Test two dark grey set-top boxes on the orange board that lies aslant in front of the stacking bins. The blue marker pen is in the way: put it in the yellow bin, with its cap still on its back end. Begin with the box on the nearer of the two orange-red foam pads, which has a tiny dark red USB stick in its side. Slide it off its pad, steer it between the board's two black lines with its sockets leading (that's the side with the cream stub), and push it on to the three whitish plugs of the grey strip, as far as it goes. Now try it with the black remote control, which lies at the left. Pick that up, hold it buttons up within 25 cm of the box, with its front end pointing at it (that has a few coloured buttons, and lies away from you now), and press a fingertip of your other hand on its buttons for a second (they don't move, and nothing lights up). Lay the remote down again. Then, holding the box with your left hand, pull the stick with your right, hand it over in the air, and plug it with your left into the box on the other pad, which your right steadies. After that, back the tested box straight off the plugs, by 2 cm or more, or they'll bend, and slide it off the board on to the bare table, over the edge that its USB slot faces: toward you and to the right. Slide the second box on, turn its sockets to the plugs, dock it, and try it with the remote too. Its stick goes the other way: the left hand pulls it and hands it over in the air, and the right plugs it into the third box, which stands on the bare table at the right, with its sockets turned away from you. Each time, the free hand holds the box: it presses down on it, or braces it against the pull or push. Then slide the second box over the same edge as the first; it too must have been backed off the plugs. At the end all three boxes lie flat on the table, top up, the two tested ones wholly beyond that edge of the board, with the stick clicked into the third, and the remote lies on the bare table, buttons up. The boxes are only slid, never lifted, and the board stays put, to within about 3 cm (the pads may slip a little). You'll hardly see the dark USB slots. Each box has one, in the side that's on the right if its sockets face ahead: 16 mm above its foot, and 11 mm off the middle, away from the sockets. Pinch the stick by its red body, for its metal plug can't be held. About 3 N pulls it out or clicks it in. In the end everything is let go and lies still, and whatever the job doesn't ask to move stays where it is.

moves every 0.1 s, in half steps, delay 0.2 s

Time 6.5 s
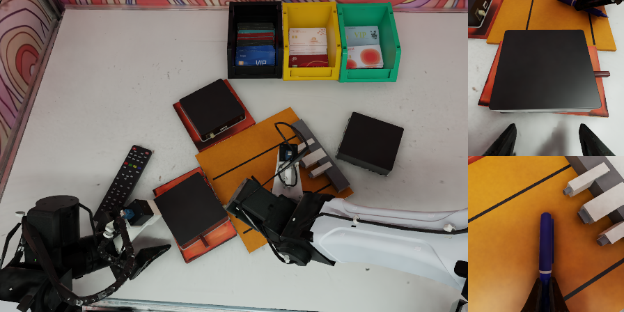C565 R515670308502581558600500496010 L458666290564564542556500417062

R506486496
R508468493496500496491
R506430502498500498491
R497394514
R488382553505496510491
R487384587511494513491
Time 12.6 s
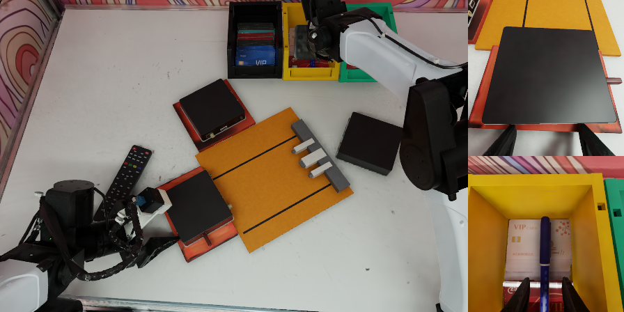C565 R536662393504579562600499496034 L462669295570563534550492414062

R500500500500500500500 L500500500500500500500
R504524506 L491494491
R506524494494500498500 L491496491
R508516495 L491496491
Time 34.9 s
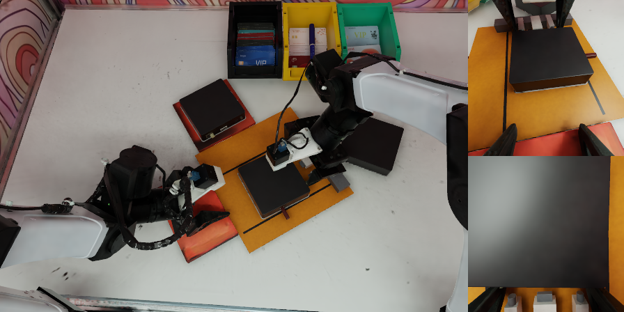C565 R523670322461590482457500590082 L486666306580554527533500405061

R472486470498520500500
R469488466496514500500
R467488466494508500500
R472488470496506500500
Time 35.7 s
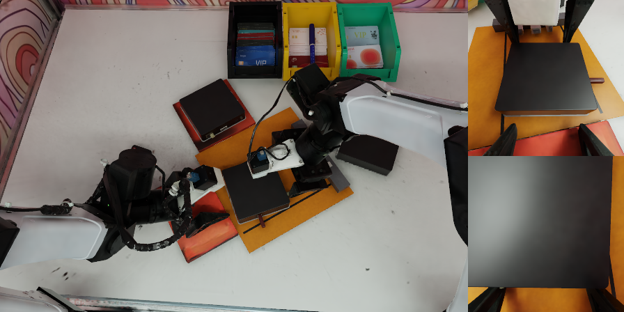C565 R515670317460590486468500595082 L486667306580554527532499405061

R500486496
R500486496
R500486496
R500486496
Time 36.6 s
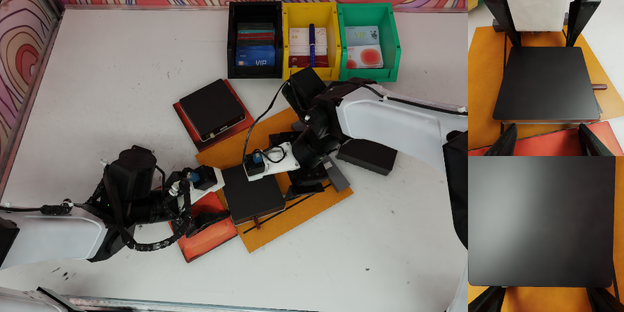C565 R514670316460590486469501595082 L486667306580554527532499405061

hold
hold
hold
hold
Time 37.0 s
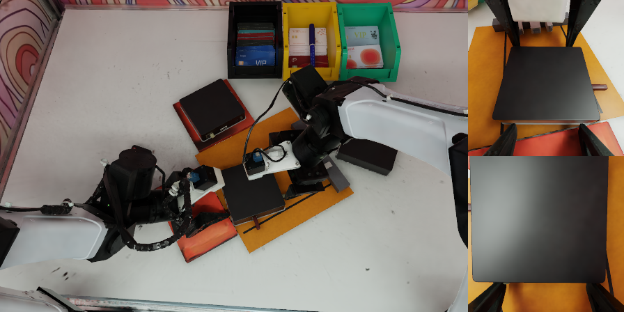C565 R514669316459590487469500595082 L486667306580554527532499405061

R510490505
R521478510
R540448521
R557420532500500500500
R557412536496508504500
R550418524490514507500
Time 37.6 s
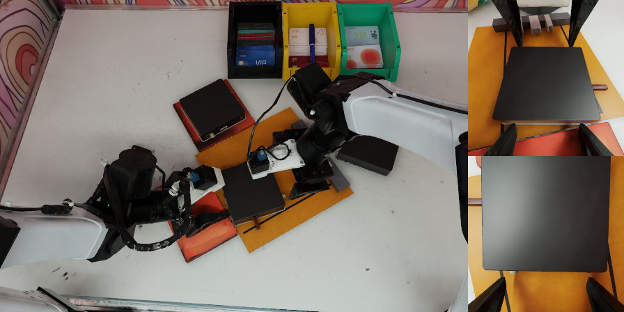C565 R518664318459590486470501595082 L486667306580554527532499405061

R534442497473532512491 L500504498495498510500
R518456479459548517491 L500508496490498521500
R508464473450564522486 L504506504490488529500
R504470470446572524490 L511498511492482533500
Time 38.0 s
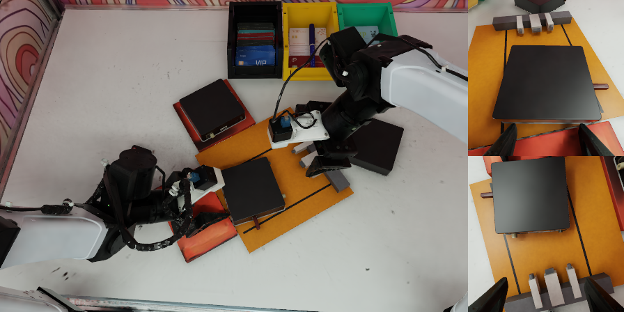C565 R524653322452587486482506598074 L486668306578557527533498406061

R500476472444578526485 L516500505492470525500
R495480482446580528490 L518500503491462515500
R491478493448584530486 L520502502493462509500
R490476501450584530491 L521496512494464502500
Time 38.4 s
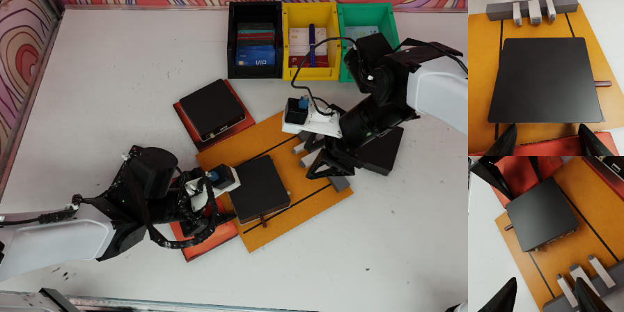C565 R525650315438577484515531594055 L490668304568567530539501408061

R490472505452586532486 L526494520496474500500
R489470509452584534490 L530492526498482498500
R489468509453584536485 L533490534500490498500
R489466513453584538490 L533486536502496496500
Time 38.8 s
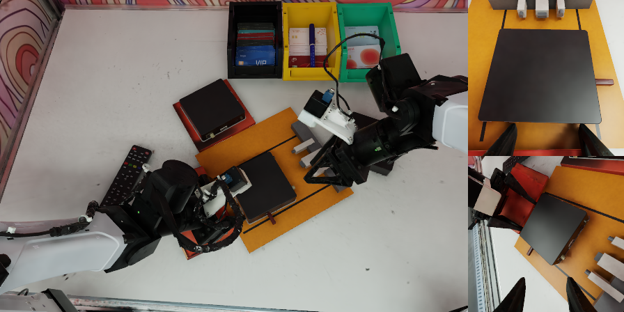C565 R525647310426566494545556569038 L493670304562570536550500413061

R491466511451584536486 L533484538504502496500
R491466511449584536490 L535484533504504496500
R495470510450584532486 L536484529502506496500
R497476508452582528491 L536484523502506496500
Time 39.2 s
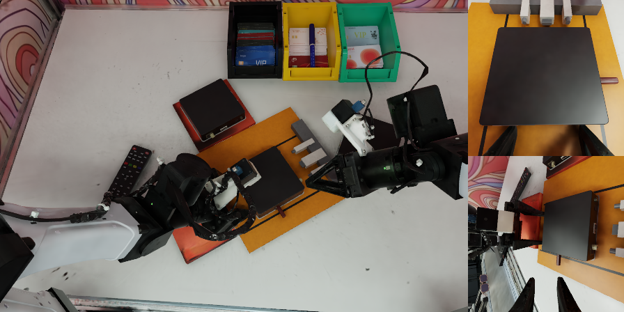C565 R525645305418556511557577529019 L497670308562570536550499414061

R497478514462574523492 L534486520
R498476520469568520500 L531486518
R500478528481556515494 L525486514
R502482532489546511500 L519486511
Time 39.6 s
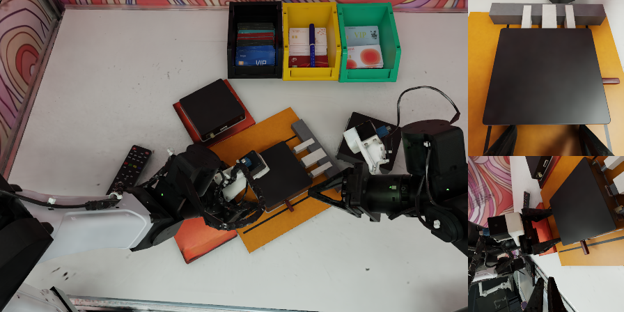C565 R524643300418551525551586491003 L500670311563569535550499413061

R505486536496534506500 L515486507
R505490536502524504500 L514486505
R503490534508516503500 L514486505
R502488532510510501500 L514486505
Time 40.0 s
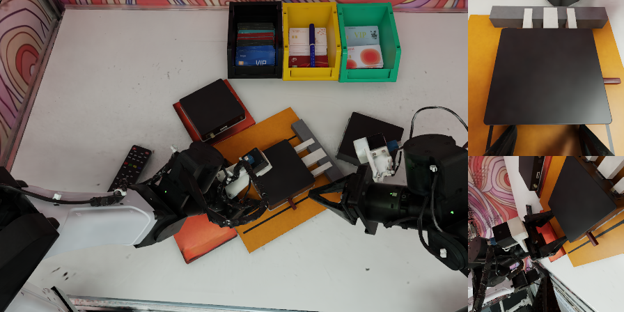C565 R524642300421551533545586475000 L501670312563569535550499413061

R500488530512508501500 L512486505
R500486528514508501500 L510490503
R500488526512506501500 L508490503
R500490520510504501500 L508490503
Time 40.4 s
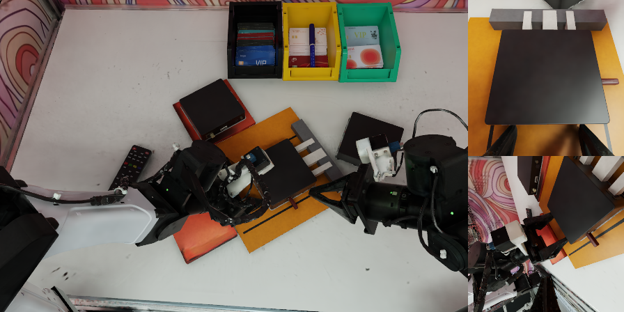C565 R524642301421551535544586474000 L502669312563570535549499413061

R499494512506502500500 L508490503
R499496508 L508492503
R500496504 L508492503
L508490503
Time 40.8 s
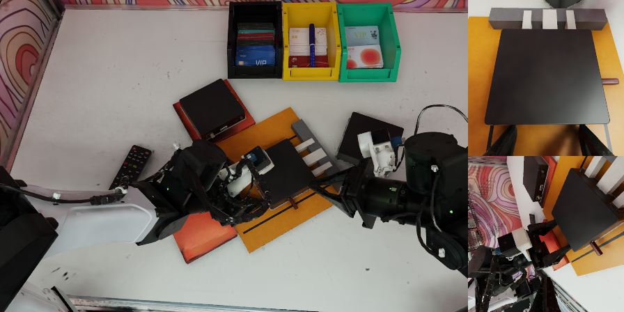C565 R524641304422549539543587476000 L502669312562570535549499413061

L508492503
L506492504
L508492503
L506492504
L506492504
L506492504
L506492504
L506492504
L498480498
L489468493
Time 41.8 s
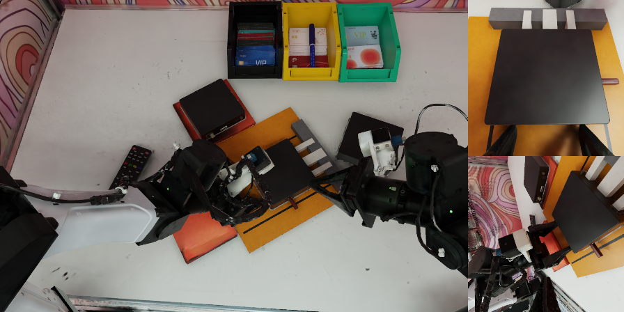C565 R524641304422549539543587477000 L502669312562570535549499413061

L463444487502496498500
L436422481502492498500
L390440482502478500500
L340498480491462511500
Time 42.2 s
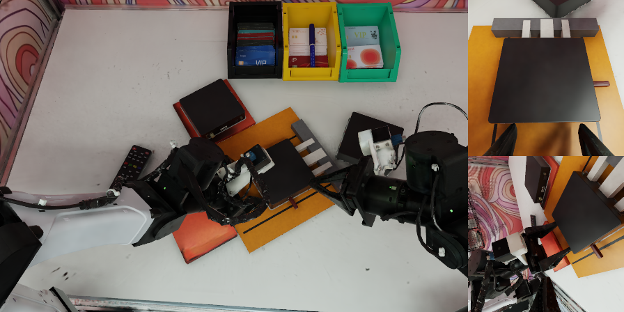C565 R524640304422549539543587477000 L503659312568564537547500412061

L301568473476450522507
L293594469468444524507
L299586469469442520506
L305578469471444518500
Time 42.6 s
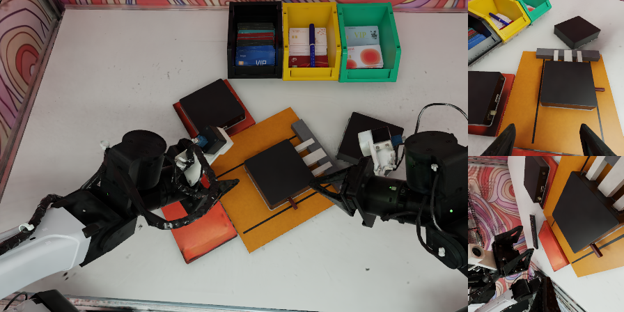C565 R524641304422550539544587476000 L482648315563556554563503422067

L313578466471446514505
L319582462469448512500
L344588454467454509500
L368592450464462507500
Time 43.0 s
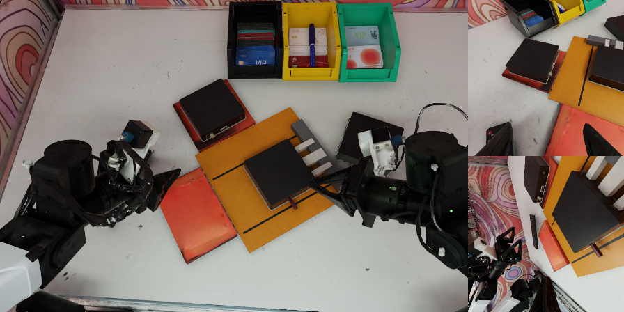C565 R524641304422549539544587476000 L454647319544554572583504445073

L414608446464474503500
L444620446466482503500
L476622446468492500500
L486606451472494500500
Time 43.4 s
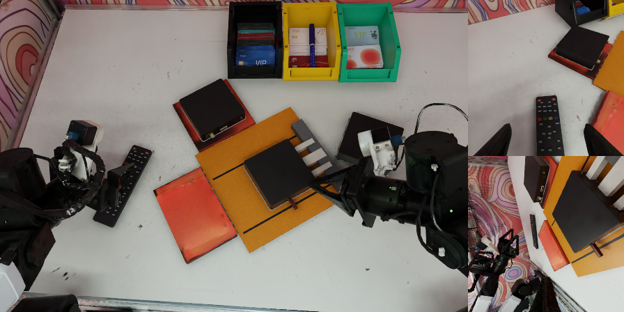C565 R524641304422549539544587476000 L437651319531556577591504460073

L487578459478492500500
L487558463482492501500
L485554461480490502500
L485560457478490500500
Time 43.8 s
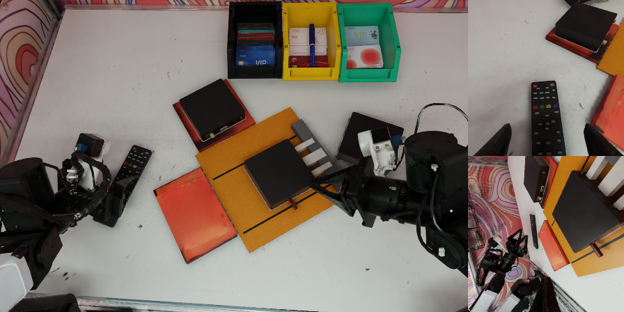C565 R524641304422549539544587476000 L437657318533558574591503458073

L487562455476490500500
L486564453474490500500
L491556457476492500500
L490540469480492502500
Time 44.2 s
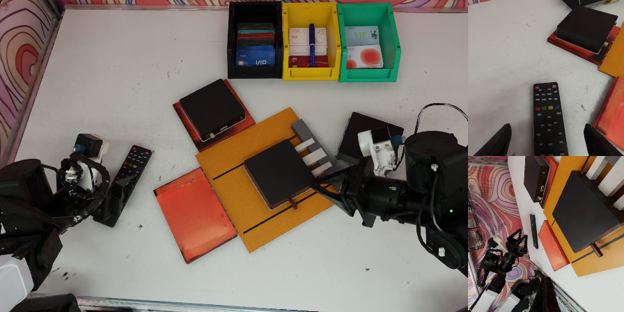C565 R524641304422549539544587476000 L436660317532559574591502458073

L493526481486494501500
L495516488490496501500
L497510492494496500500
L498506496
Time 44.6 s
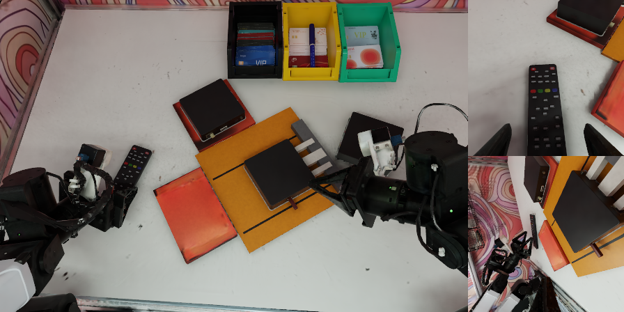C565 R524641304422549539544587476000 L435664313530565570592500461073

hold
hold
hold
hold
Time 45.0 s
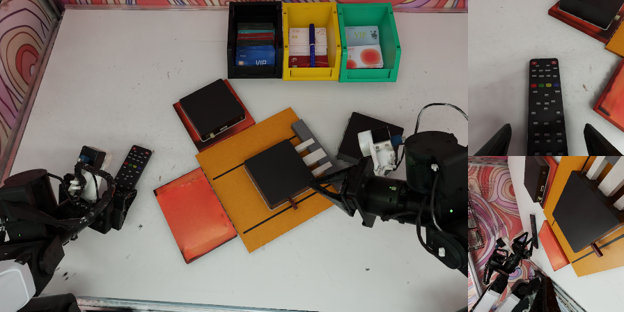C565 R524640304422549539544587477000 L435665313529566569592500462073

L500506502504498498500
L498512502506496498500
L498524502506496500500
L496526506506498500500
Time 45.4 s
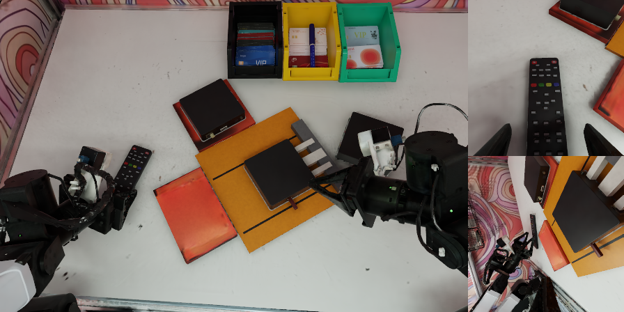C565 R524640304422549539544587477000 L435667312529567569593499463073

L497516512508498501500
L497508516510500501500
L499506510508500501460
L498504504504500500460
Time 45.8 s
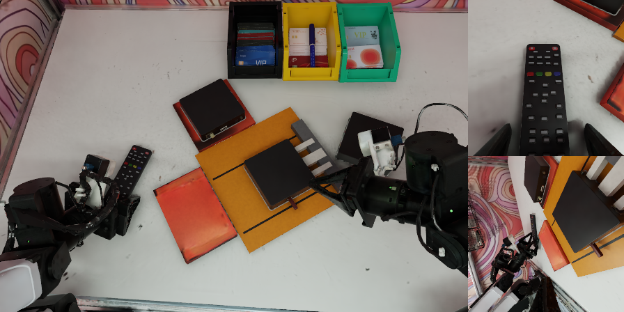C565 R524640304422549539544587477000 L435671312528566570593499464073

L500504498500500500475
L502506496500500500485
L502504496500500500485
L502506496498500500485
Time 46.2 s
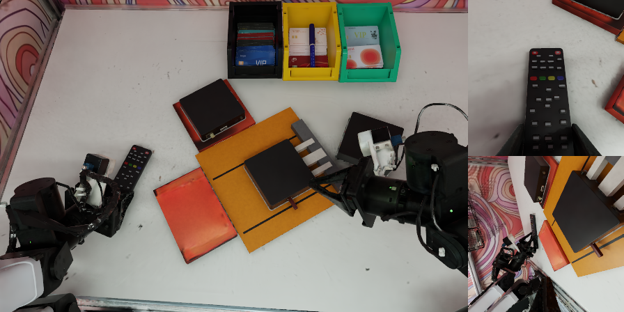C565 R524640304422549539544587477000 L434671313528565571593500464045

R488500501 L501498490494500498490
R474500502 L503490484490500499490
R450498508502502502500 L507464483490506499490
R435496519504506502500 L514440493492510501490
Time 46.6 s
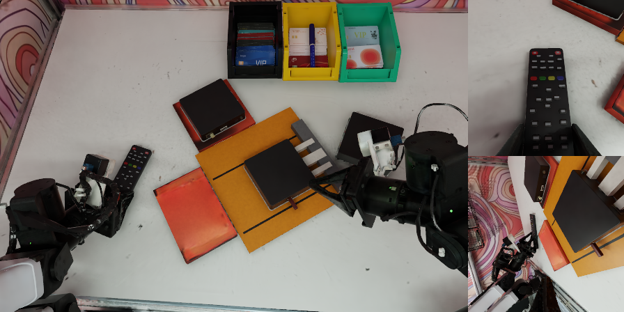C565 R523640303422549537544587477000 L435671312528565570593499464045

R420496526504510502500 L534430499496532504490
R410494531506512502500 L554436498496552506490
R400492532506512502500 L575460484493570509490
R396490532506512504500 L585470478493578509490
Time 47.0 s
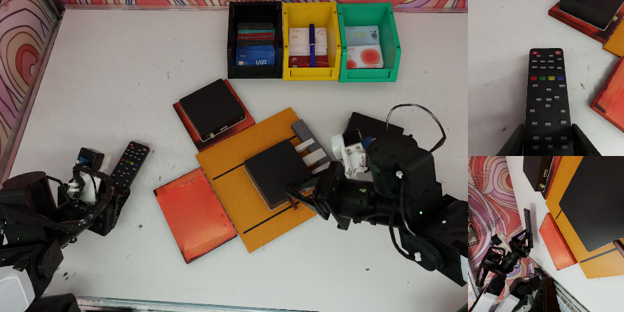C565 R510642302421551534546586477000 L436662312531567568590501457045

R394488534504512506500 L590472475493584509490
R394490532504512506500 L591468477494584506490
R406496531504512506500 L589460483498582504490
R418504528504512504500 L587458485500580500490
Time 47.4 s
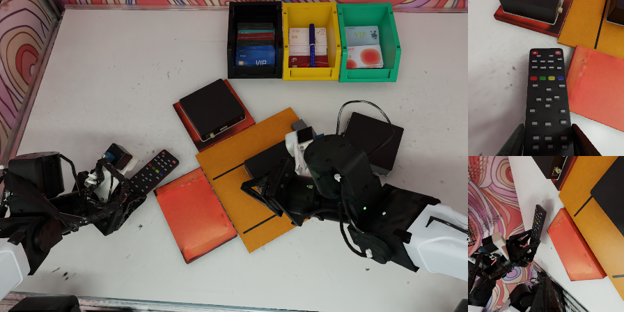C565 R492642304421551533546586478000 L448661309549574546569500428045

R434514529504512504500 L577462484500570500490
R444524528504512502500 L569466485500562498490
R456530527502510502500 L553470484500548496490
R464532525502510504500 L541474485500538494490
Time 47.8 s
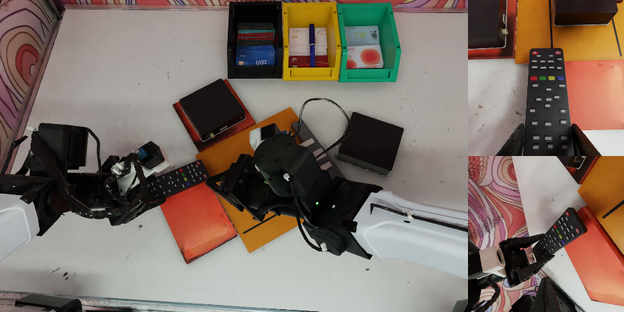C565 R480644306421551535546586478000 L459658308558577526541500409045

R474524522504508504500 L527476488500526494490
R479520520504506504500 L521476492501518492490
R485508515504506504500 L518476497501514492490
R489502513504506504500 L518476499501512492490
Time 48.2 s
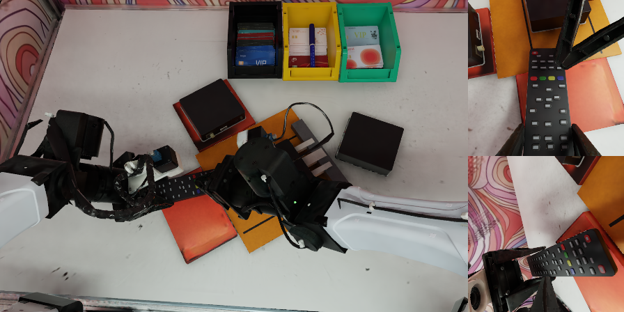C565 R476649309422551535546586477000 L462657306559578518530499404045

R493500509504506504500 L518476499501510492490
R495502508502506502500 L518474501501508490490
R496504506 L514478499501506492490
R496506506 L510486497502504494490
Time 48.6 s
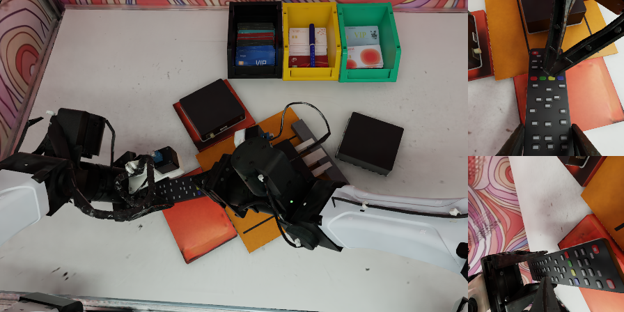C565 R475649309421550536545587478000 L463656306561578516527499404045

R498506506 L506494498
R498506504 L502496498
hold
hold
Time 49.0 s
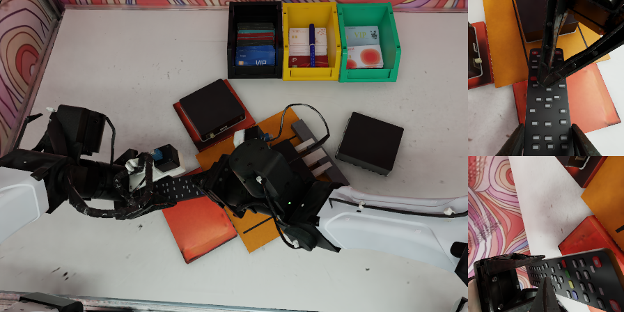C565 R474649310422550538544587477000 L464655306563576515525498403045

hold
hold
hold
hold
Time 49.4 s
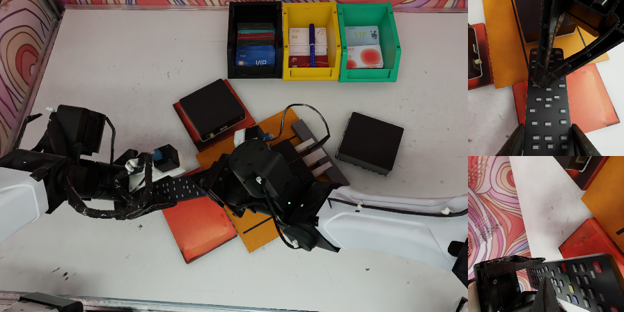C565 R474649310422549539544587477000 L464654306563576515525499403045

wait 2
R504506496
R507514491
R513540485496498494500 L504496506502502498490
R520568478491498487500 L509488509506502494490
R523568480489498485500 L509488509506502494490
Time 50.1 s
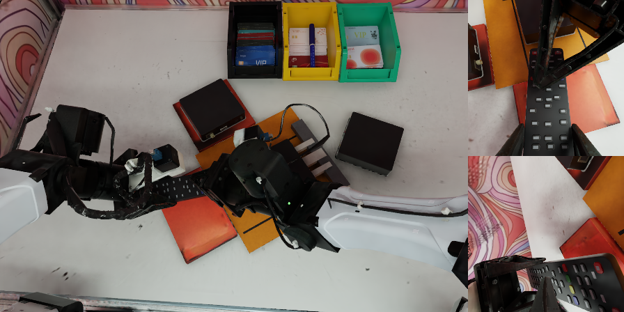C565 R474649310421548539543588478000 L464654306563576515525499403045

R519550483491498489500 L507488510504502496490
R519536485493500490500 L509488507504502494490
R519536485493500490500 L509488509506502494490
R519536485493500490500 L509488509504502494490
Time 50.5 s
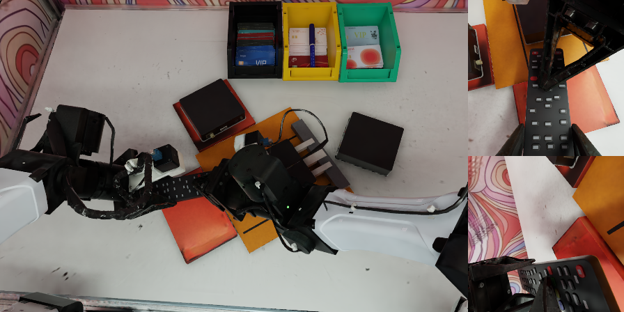C565 R474653310422550538545586477000 L464654306564576515525499403045

R519536485493498488500 L509488509504502494490
R519536487493498488500 L509488509506502496490
R517536487491498489500 L509488507504502496490
R517536487491498489500 L507490510504502496490
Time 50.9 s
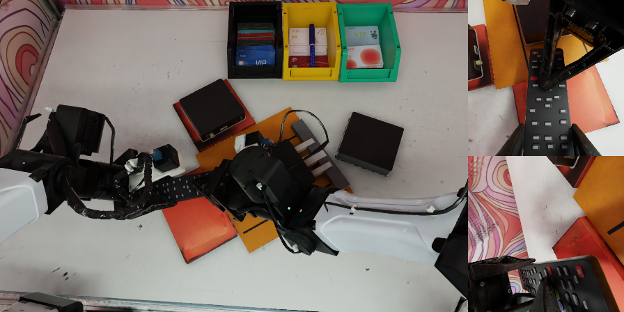C565 R474653309422549538544587477000 L465654306564576515525499403045

R517534487491500489500 L507490510504502496490
R515534489491500489500 L507488510506502496490
R513530489493500488500 L507486510506502496490
R511526491493500490500 L507486510506502496490
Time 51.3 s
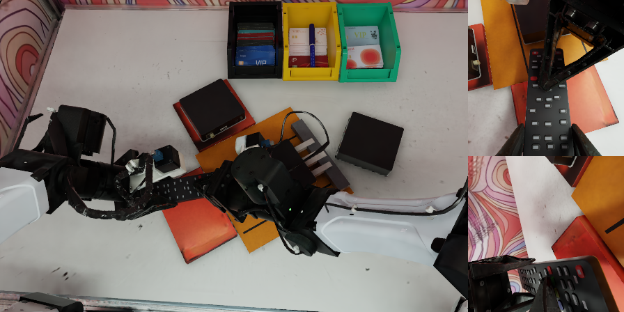C565 R475653309422549538544587477000 L465655305564576514524498403045

R511524491493500490500 L507486510506500496490
R512524493493500490500 L507486510506500496490
R512524493493500490500 L505486510506500496490
R512524493493500490500 L505486510506500496490
R512524493493500490500 L505486510506500496490
R510512495495500492500 L505490508506500496490
R508502497498500494500 L502494506504500498490
R506482500500500498500 L500496504
R502464504502500502500 L498500502502500500490
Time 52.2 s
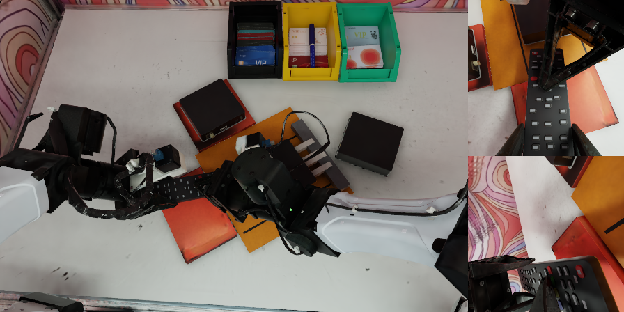C565 R475653309422549539544587477000 L465654306564576514524498403045

R500462506 L496504500500498502490
R496460506 L490510499498498506490
R504454506504498506500 L475512494499496508490
R516448505504498506500 L461512491499496508490
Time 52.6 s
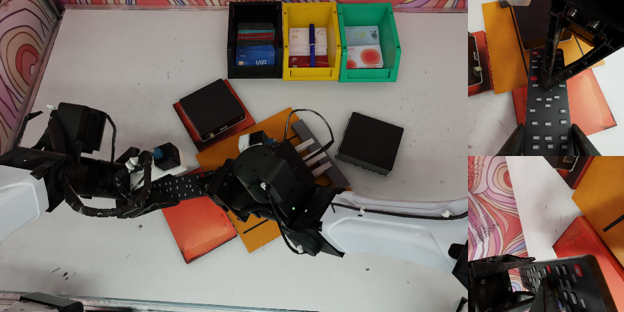C565 R476651309423551539545586476000 L466653306566574514523498403045

R544448497510494495514 L436520503498484506490
R569450491515490483506 L417530510496474504490
R591462483533480463506 L402544529496460500490
R593458483553470452500 L397560542494452498490
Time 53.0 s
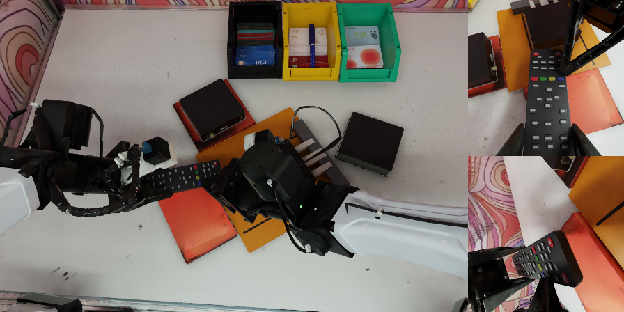C565 R483650306426558535552582476009 L460649311568569524529504404045

R585440490568462451507 L397580542488446499490
R582436498576462450505 L402600533480444496490
R585442504578462448508 L419616516473448494490
R587448505578464446506 L432620505471452494490
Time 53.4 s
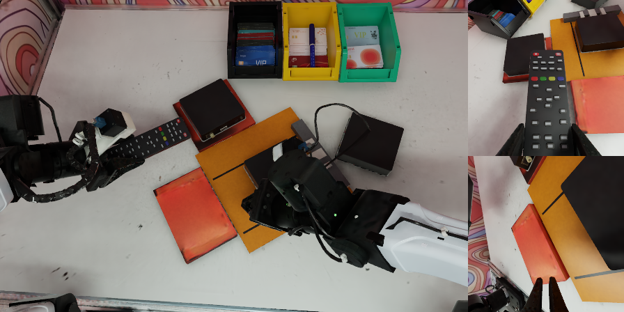C565 R502653298442574534578562499011 L445647326565559548551513415045

R579446504576464448508 L453626486468462496490
R573444505576466450505 L466630472466470499490
R559444508569470459506 L477628462464478503490
R547446510562476467500 L484624453464482505490
